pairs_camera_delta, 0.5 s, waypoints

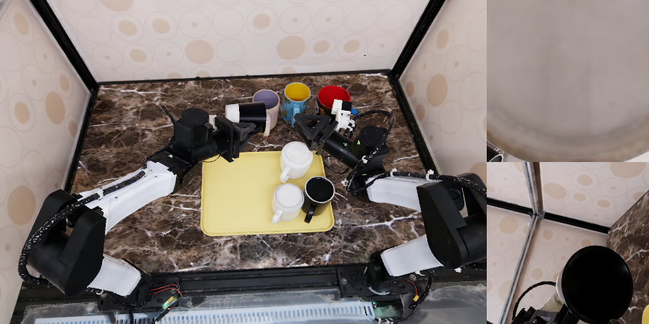R 144 -104 772, -77 -57 29, 12 31 94, 45. L 17 -82 768, 77 -35 54, 4 -81 -58, 14. Camera 837, -2 -51 -86

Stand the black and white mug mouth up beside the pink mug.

R: position x=-5 y=-6 z=-33 rotation rx=+5.7 ry=-3.0 rz=-1.5 grip=+1 | L: position x=+4 y=-22 z=-28 rotation rx=+6.4 ry=+3.0 rz=-1.8 grip=-14
